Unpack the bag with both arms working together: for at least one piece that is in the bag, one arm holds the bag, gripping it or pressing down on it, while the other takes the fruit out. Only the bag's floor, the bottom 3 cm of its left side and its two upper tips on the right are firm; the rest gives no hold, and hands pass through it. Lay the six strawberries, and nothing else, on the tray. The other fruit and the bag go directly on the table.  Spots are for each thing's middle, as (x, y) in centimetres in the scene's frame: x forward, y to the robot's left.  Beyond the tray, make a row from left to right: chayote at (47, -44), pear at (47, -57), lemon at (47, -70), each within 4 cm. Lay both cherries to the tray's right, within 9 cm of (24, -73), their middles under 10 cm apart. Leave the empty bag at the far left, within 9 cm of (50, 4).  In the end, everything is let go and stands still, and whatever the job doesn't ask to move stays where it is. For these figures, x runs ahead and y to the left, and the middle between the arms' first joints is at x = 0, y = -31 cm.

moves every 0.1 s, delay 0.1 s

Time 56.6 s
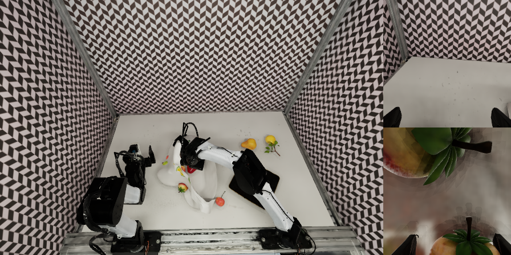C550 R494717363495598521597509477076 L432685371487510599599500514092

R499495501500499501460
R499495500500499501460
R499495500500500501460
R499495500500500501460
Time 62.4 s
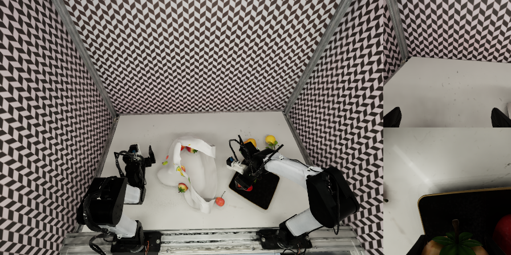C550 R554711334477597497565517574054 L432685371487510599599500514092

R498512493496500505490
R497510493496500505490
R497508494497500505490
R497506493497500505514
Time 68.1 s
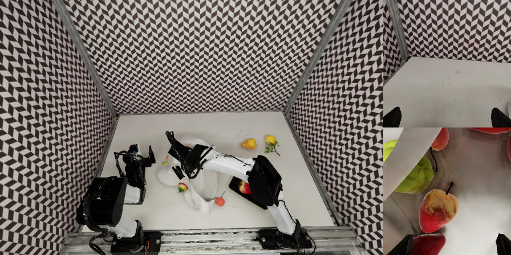C550 R487702351482593532579495560083 L432685371487510599599500514092

hold
hold
hold
hold
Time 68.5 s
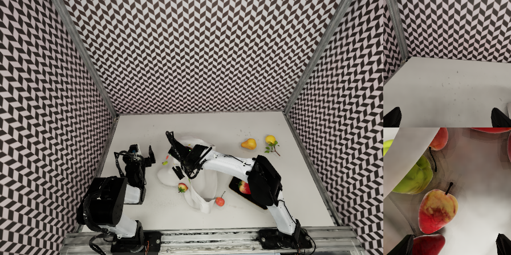C550 R487702351482593532580495560083 L432685371487510599599500514092

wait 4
R492513502501500500500
R484525505502501500500
R483533507
R485535506502500499500
R489525505
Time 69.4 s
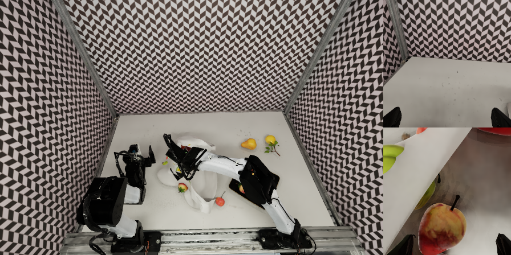C550 R484710353483593532580494560083 L432685371487510599599500514092

R491515506
R493506505503500502500
R495503504
R497502503
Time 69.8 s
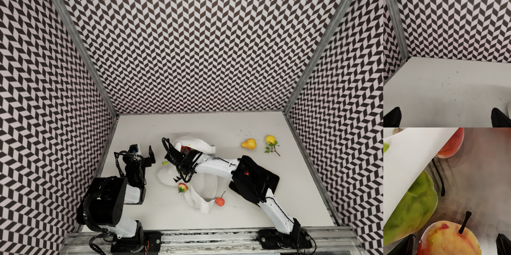C550 R481716354482593533580494560083 L432685371487510599599500514092

R499503501
R501503500
R501502500
R501502500
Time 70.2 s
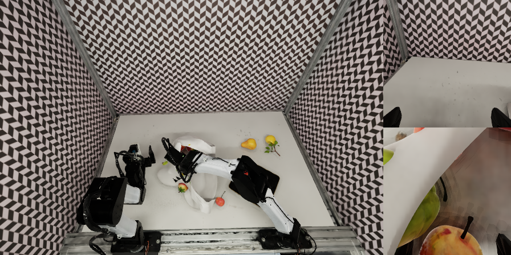C550 R481717355481592534580494560083 L432685371487510599599500514092

R501502500
R501502500500500499460
R501502499500499499460
R501501499500499499460
R501501499500499499460
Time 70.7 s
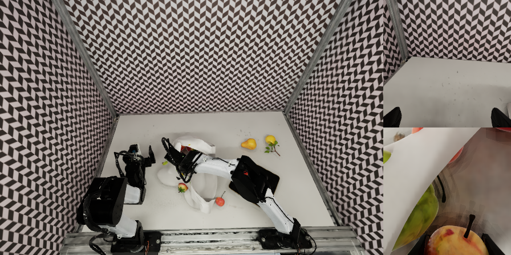C550 R481717355482592534580494560052 L432685371487510599599500514092

R501501499500500499460
R501501499500500499460
hold
R501496498
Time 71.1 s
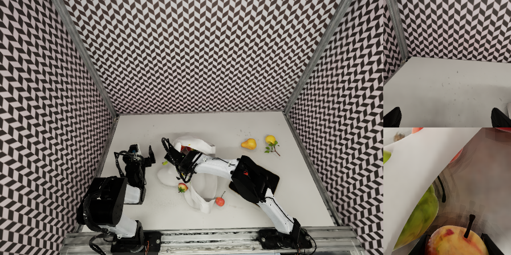C550 R481717355482592535580493560051 L432685371487510599599500514092

R501492498
R503479497
R503466495500498500490
R505456494501497500490
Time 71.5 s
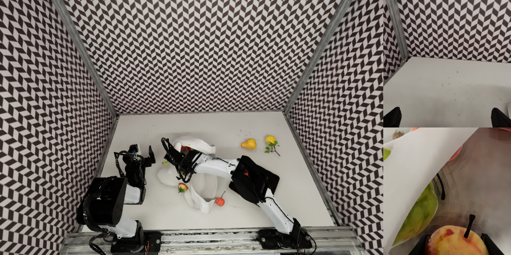C550 R481716354483592534580492560051 L432685371487510599599500514092

R507448493502496501490
R505451494502497502490
R502457497503498503490
R500468499502498503490
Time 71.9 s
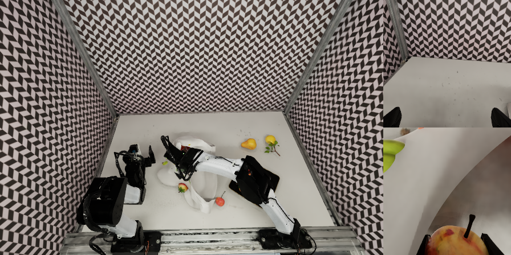C550 R483711353485593533578491562051 L432685371487510599599500514092

R501477499502499502490
R501479499501499503490
R500478500502499503490
R499479500502499504490
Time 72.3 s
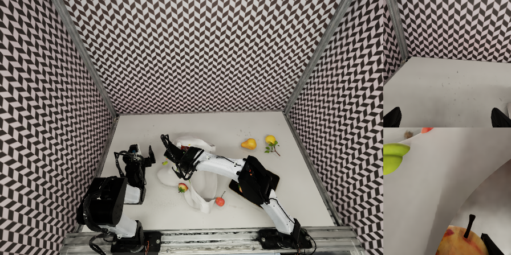C550 R483707353485593533578490562051 L432685371487510599599500514092

R499483500501499503490
R499492500
hold
R500505499
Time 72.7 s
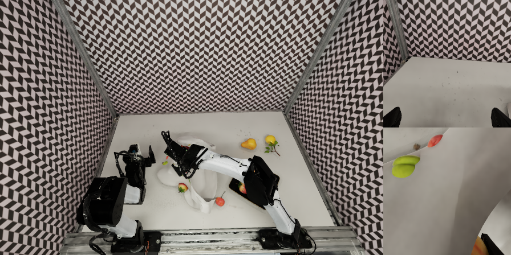C550 R483701353481592535578492563051 L432685371487510599599500514092

R500505499
R500505499
R500504500
R500504500
R500504500
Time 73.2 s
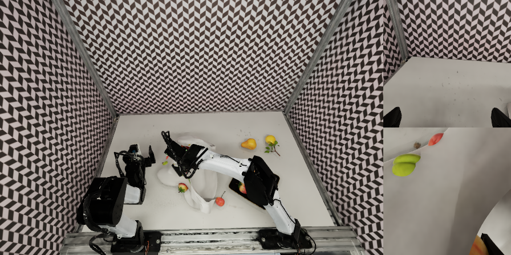C550 R483701353481592535577492563051 L432685371487510599599500514092

R500504500
R500504501
R500504501
R507491497501499499490
R513479493502497499490
R528466485503494498490
R542453479504491498490
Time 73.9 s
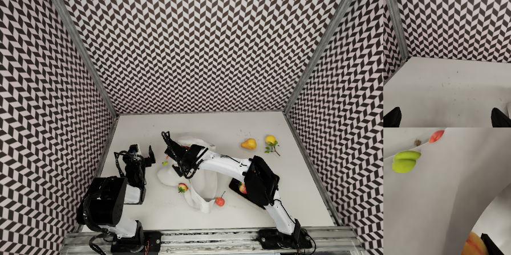C550 R483702352481592534577492564051 L432685371487510599599500514092

R547453479505490499490
R545461481505490500490
R543476483504490499490
R543490485502490498490
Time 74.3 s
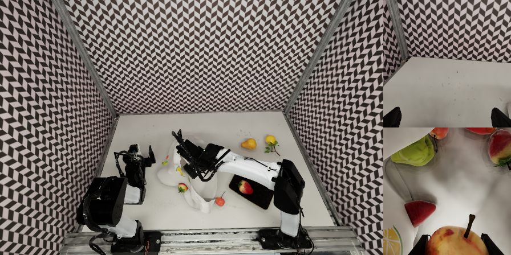C550 R496688345479591536570489570051 L432685371487510599599500514092

R542494486502490499490
R540492486503490500490
R539491487503489501490
R539493488503489502490
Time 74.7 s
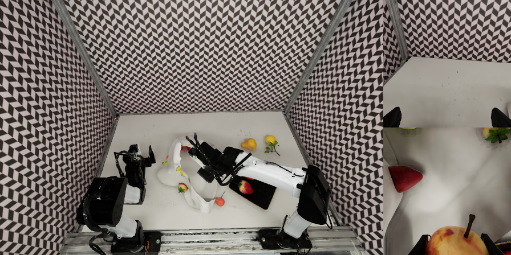C550 R513686340479592534562485577051 L432685371487510599599500514092

R540497489503489501490
R540501489502488501490
R539503488501487501490
R539504489500487502490
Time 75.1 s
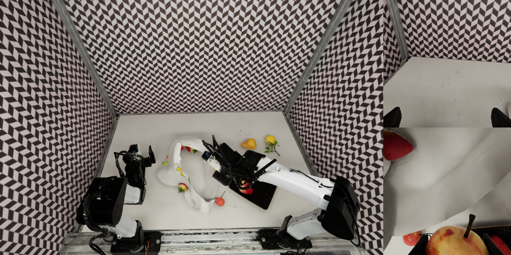C550 R527686336477591533555484582051 L432685371487510599599500514092

R538507489500487502490
R538509489500486502490
R537511488499485501490
R536513489499485502490
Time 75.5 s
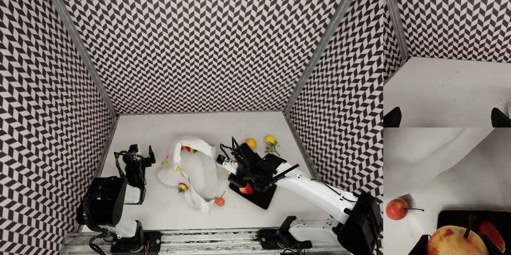C550 R540687335474592530549485586051 L432685371487510599599500514092

R536515489498485502490
R536518488497484502490
R535520489496484502490
R533522489496484502490
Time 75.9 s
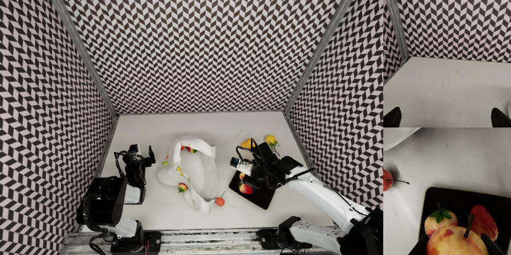C550 R556692335471592526541487590051 L432685371487510599599500514092

R532524488496483502490
R529527490496483503490
R527530492496484503490
R523532493496485504490
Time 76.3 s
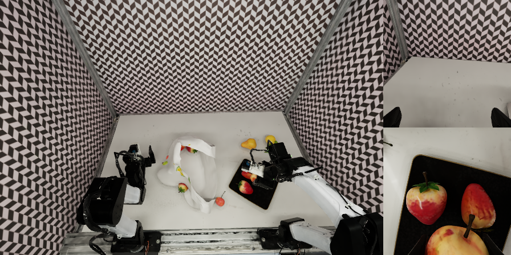C550 R569698335469593521533490594051 L432685371487510599599500514092

R513523493498487504490
R507520496499489504490
R503519498500491504490
R504522497499493504490
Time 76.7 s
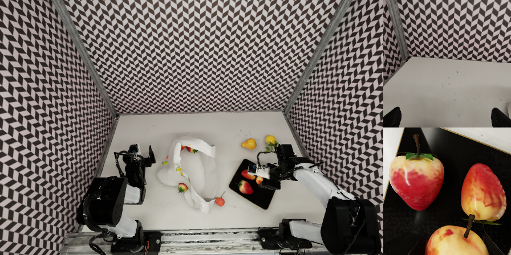C550 R576705335466593515525493597051 L432685371487510599599500514092

R504521496498495503490
R501514495499496503490
R498512495499497504490
R497513494499498504490
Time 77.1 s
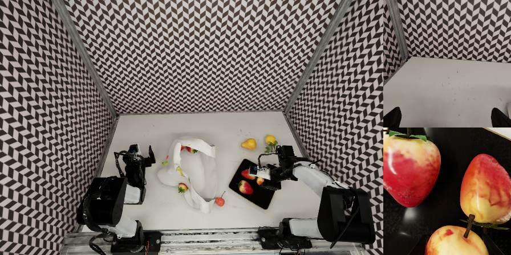C550 R578710337465593514520493598051 L432685371487510599599500514092

R497515493497499503490
R498517491497499502490
R499517491496500502490
R500516492497500501490
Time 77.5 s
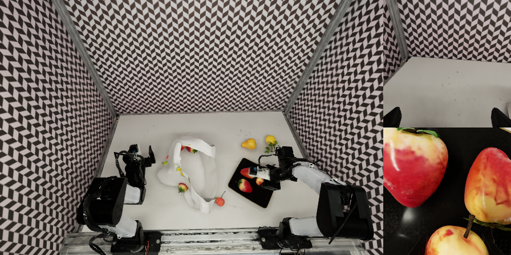C550 R578713337463592514519493598051 L432685371487510599599500514092

R499511493498500501514
R499508492498500502510
R499506491497500502509
R498506490497500502500
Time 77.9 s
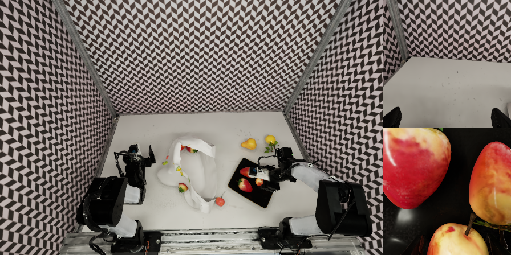C550 R578715338464592515519492598061 L432685371487510599599500514092

R497506490496500502500
R497506489496500502500
R497505491497500502500
R498503493497500502500
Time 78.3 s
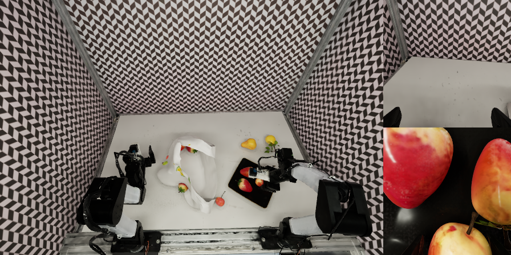C550 R579716337464592514519492598061 L432685371487510599599500514092

R498501496
R498500498
R499499498
hold
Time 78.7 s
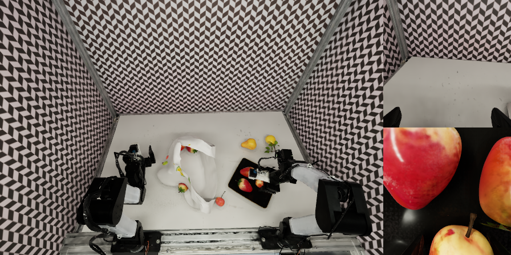C550 R578716336462592513519494598061 L432685371487510599599500514092

hold
hold
hold
hold
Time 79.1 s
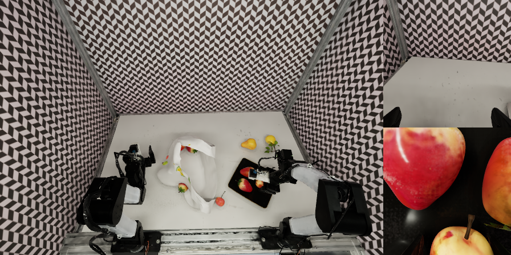C550 R578716335462592512519495598061 L432685371487510599599500514092

hold
R497485501
R495471500501501500500
R478458502502507503515
R462451503502513507515
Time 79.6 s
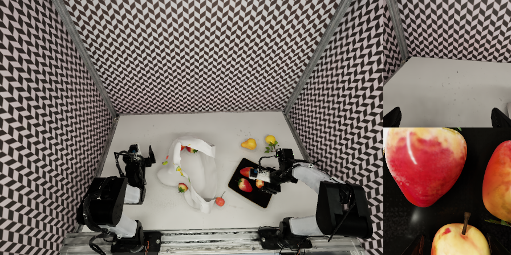C550 R577712335462592512520495598064 L432685371487510599599500514092

R453459500499517510520
R455469500497520511512
R458476503496523512506
R458478506498524513500
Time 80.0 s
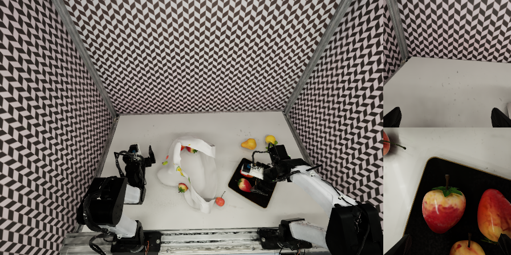C550 R565702334457589516527496596087 L432685371487510599599500514092

R457478511500525513500
R456480513501526514500
R457484513501527514500
R458486514501528514500
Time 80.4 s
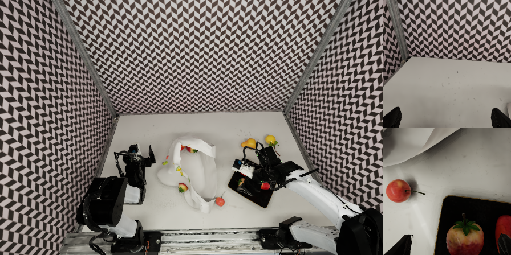C550 R549697332450584520544506589087 L432685371487510599599500514092

R457485517502529515500
R456483520503529516500
R455484522503530517500
R454486523503530517500
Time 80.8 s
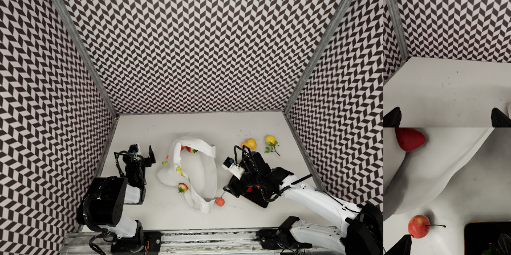C550 R535695331446580527560514579087 L432685371487510599599500514092

R454487524502530518500
R454486524503530519500
R453484526503529520500
R450481527504529521500
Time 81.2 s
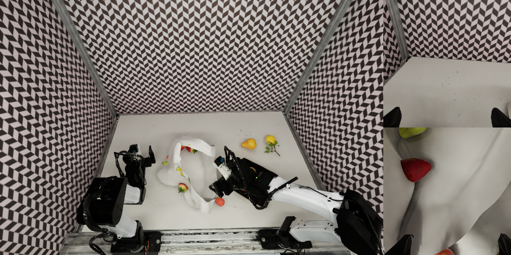C550 R522697331445576534573524564087 L432685371487510599599500514092

R448477530505528522500
R446473532506528524500
R446473533506527524500
R447475532505526524500
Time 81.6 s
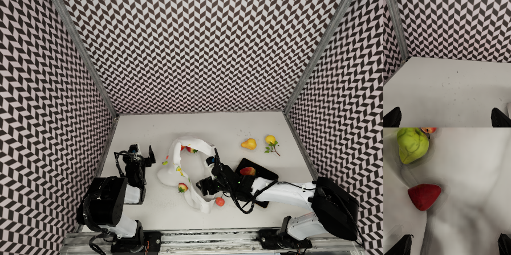C550 R508699334446572543582533547087 L432685371487510599599500514092

R449479533504524523500
R450481534504523522500
R452483534504522521500
R465481526505517518500
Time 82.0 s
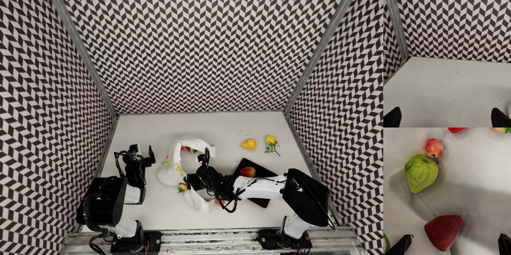C550 R494701340446566552584544531087 L432685371487510599599500514092

R470481524505515516500
R474483524505514514500
R471484525505513513500
R476486520505510512500
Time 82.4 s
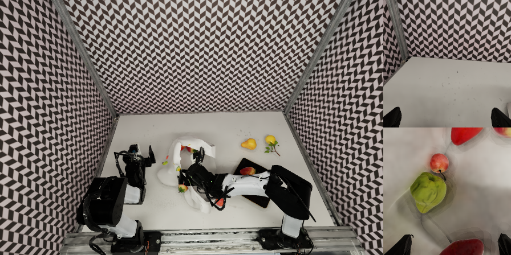C550 R487702344447563556583550523087 L432685371487510599599500514092

R480486516505508510500
R481485515506507509500
R481484515506506508500
R482485515506506508500
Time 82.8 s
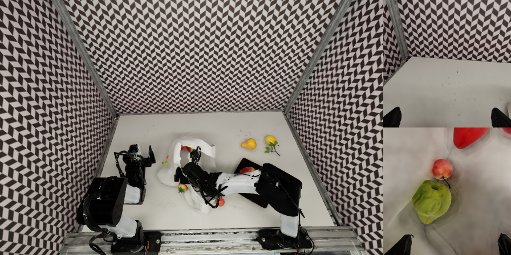C550 R482704348447562558583553518087 L432685371487510599599500514092

R484486514506505507500
R485487513506505507500
R485487513506505507500
R486486513506505507500
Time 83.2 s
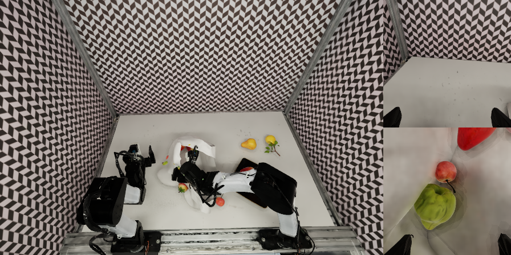C550 R479705349447561558582554518087 L432685371487510599599500514092

R488484512506505507500
R490483510506505507500
R491483510506505507500
R492483510506505507500
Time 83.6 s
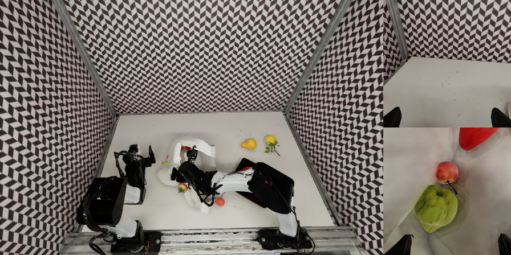C550 R478705350447561558582554518087 L432685371487510599599500514092

R492483510506505507500
R492484508506504506500
R494489505504503504500
R496494502502502502500
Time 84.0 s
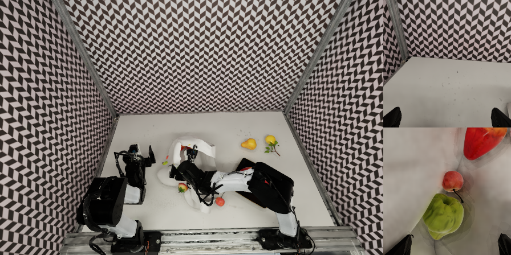C550 R476702352446557563580557517087 L432685371487510599599500514092

R499499500
R500501500
hold
hold
